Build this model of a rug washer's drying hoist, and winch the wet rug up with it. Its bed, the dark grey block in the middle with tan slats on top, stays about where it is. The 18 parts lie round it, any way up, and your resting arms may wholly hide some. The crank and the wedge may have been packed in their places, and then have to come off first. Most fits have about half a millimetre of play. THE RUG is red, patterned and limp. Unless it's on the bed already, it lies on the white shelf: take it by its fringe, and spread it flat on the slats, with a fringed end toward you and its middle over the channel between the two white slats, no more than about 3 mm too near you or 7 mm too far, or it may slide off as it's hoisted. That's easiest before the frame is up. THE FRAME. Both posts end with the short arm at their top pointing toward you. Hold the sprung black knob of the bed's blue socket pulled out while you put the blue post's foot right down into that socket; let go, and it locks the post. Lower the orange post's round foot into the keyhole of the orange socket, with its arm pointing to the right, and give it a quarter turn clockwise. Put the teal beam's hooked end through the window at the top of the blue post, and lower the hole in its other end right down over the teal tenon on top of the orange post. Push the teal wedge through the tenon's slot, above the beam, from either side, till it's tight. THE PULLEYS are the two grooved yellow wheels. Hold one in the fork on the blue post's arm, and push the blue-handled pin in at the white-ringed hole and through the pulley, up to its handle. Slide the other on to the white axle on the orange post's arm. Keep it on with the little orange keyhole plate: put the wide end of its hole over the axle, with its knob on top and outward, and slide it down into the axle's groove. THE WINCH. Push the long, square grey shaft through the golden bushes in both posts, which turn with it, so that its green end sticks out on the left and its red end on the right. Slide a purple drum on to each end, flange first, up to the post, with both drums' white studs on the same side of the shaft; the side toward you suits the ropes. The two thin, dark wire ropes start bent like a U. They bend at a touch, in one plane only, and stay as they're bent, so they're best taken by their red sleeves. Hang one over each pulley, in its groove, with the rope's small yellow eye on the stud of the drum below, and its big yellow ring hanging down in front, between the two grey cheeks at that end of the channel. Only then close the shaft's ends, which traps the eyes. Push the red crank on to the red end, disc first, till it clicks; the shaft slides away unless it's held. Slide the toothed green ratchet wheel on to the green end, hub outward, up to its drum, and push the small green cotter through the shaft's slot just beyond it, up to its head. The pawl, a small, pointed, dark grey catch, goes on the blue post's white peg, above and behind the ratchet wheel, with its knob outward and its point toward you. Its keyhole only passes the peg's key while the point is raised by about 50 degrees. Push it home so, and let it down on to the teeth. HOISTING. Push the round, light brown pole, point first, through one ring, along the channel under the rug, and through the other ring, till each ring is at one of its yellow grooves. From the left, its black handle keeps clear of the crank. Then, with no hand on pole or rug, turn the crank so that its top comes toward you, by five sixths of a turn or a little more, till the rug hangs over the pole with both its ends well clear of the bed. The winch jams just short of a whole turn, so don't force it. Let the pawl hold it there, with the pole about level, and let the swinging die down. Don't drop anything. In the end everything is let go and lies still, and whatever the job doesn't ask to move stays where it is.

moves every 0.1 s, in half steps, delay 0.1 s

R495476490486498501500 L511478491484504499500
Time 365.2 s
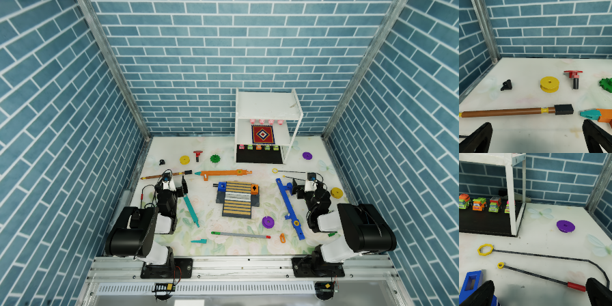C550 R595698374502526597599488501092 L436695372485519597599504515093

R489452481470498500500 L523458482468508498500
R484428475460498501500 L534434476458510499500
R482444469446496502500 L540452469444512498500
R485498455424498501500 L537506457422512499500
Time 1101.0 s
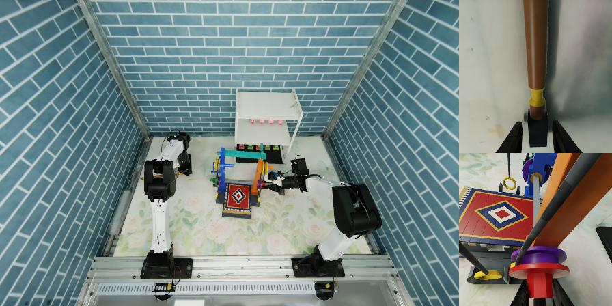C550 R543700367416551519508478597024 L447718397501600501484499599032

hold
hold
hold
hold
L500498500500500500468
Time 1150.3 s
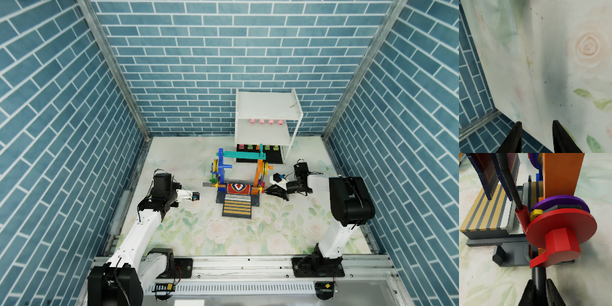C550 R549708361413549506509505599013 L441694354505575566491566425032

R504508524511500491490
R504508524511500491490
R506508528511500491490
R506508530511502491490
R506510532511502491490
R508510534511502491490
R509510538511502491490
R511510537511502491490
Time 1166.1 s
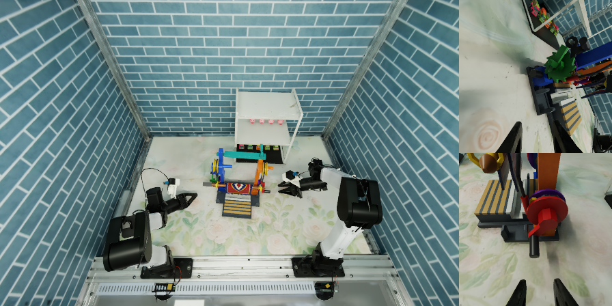C550 R562701362415552508509499600029 L466701351574532559556422472033

hold
hold
hold
hold
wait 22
done
